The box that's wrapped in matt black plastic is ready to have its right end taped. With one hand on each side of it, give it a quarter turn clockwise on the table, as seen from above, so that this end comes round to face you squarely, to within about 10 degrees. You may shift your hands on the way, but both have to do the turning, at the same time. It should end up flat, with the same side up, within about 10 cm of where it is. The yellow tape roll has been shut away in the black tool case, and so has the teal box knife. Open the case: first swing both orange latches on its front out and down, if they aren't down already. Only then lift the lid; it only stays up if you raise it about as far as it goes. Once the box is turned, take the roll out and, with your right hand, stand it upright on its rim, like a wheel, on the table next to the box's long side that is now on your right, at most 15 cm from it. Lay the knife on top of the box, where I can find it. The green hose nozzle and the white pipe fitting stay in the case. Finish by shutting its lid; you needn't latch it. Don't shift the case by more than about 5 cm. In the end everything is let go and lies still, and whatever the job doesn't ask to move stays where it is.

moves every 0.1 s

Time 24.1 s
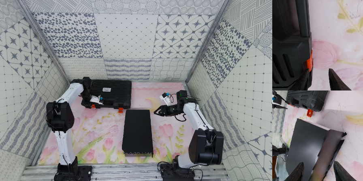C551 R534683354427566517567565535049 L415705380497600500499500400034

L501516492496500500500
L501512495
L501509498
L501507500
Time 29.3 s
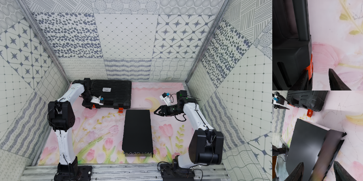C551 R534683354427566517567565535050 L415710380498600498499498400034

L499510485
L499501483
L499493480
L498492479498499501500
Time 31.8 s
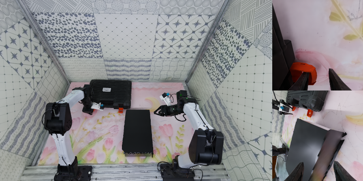C551 R534683354427566517567565535050 L415718373498600500499499400034

L499511492496499501500
L499507494497499501500
L499505495
L499505495
R487499518495505506500 L506484499500499500500
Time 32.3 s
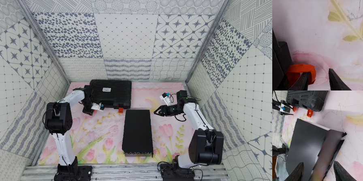C551 R534683354427566518567566534050 L415719373498600498499498400034

R475498535490510512500 L512462502502499500500
R465497551487514517500 L530458507505499493505
R459495556486515520500 L547458516511498486505
R459494558486516522507 L559467518514498480507
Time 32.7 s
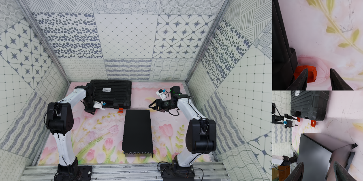C551 R524684367421558518560578515051 L423714373503600498499498400040

R460494560486517523507 L564470521516497476505
R459498561486517523515 L553475530514497479500
R458500561486517523511 L541480537511497484500
R458502561487517523519 L528485540508498489500
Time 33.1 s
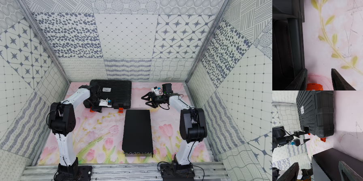C551 R512688384414545522544589490070 L435712377517599502502502400043

R459502562487517522514 L522494539505499493500
R460503555491515519514 L519500538507500493500
R461503548494513516507 L517504538510501494500
R463506534499509511500 L516502537514502494500
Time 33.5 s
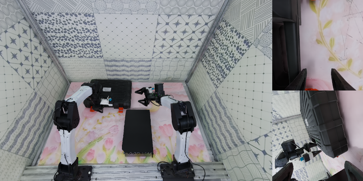C551 R502694396410536527528592472086 L437713376518598492504491400043

R465510526502507507500 L514499539516502495500
R477505518504506503500 L513496540518502495500
R487499514505505502500 L513496540518502495500
R496493513506505501500 L513496540518502495500
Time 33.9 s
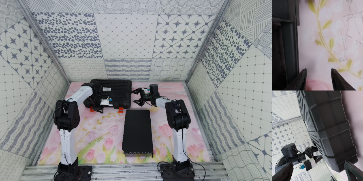C551 R493698400409532528522592469086 L437714376518598491504490401043

R499493512506504500500 L513496540518502495500
R499496510505503499500 L513496540518502495500
R499497509505503499500 L513496540518502495500
R499498507504503499500 L513496540518502495500
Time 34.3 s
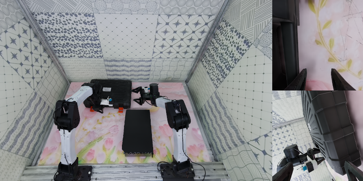C551 R493696402410530531522593471086 L437714376518598491504490401043

R498500504503502500500 L513496540518502495500
R498502501 L513496540518502495500
R498503499 L513496540518502495500
R499504498 L513496540518502495500
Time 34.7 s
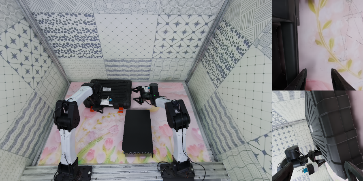C551 R493696403411529534521594474086 L437714376518598491504490401043

R499504497 L513496540518502495500
R500503497 L513496540518502495500
R500503498 L513496540518502495500
R500503498 L513496540518502495500
R500503498 L513496540518502495500
R500503498 L512490526518502495500
R500502498 L510484513518503495500
L509482510518503495500
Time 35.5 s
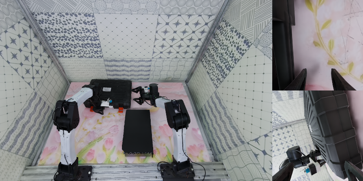C551 R493697403411530533521594473086 L437716375519598491504490401043

L511467522520502495500
L512457533521501495500
L512463538518501496500
L510469539514501496500
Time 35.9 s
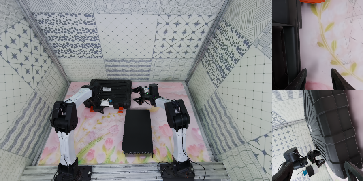C551 R493697403411530533521594473086 L438713377520598500503499400043

L509475539512501497500
L508487532509501497500
L509494533511502497500
L509497534512502496500
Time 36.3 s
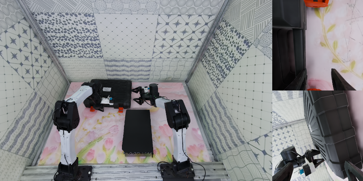C551 R493697403411530533521594473086 L439712378520598496503495400043

L509496535513502496500
L508496535514502497500
L508498534514502497500
L508501534514502497500
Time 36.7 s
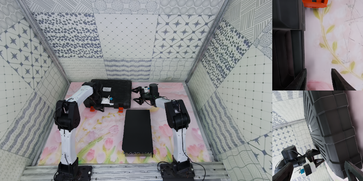C551 R493697403411530533521594473086 L439712378520598494502493400043

L508501534514502497500
L507501534514502497500
L506500535514501498500
L505499535514501498500
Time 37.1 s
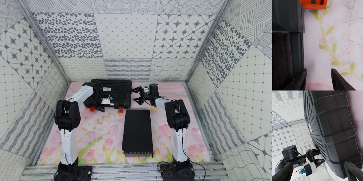C551 R493697403411530533521594473086 L440713378521597493502492400043

L505499535514501498500
L505499535515501498500
L505499535515501498500
L505499535515501498500
L505499535515501498500
L504495521514501498500
L504492511514501498500
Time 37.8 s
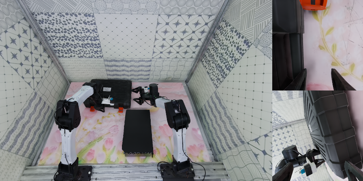C551 R493697403410530533521594473086 L440714378522597493501493400043

L503488503514501498500
L500481500513501499500
L501474503512500499500
L502459513517499498500
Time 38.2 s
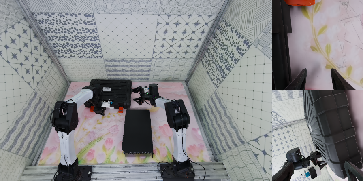C551 R493697403410530533521594473086 L440716373521598495501495400043

L503449520521498498500
L503454520519498498500
L503463517515498498500
L503474513511499498500
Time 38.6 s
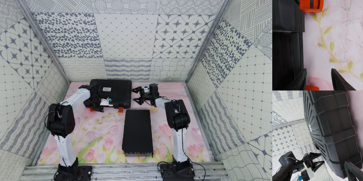C551 R493697403410530533521594473086 L439708376522597505502505400043

L504480511509499499500
L503480510508499499500
L504480510508499499500
L504481509508500498500
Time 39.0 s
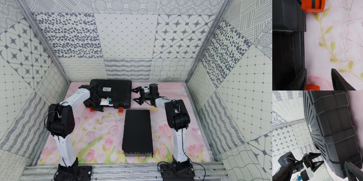C551 R493697403410530533521594473086 L439708376521597507503506400043

L503483508507500498500
L502489505504500499500
L501497503
L501502501
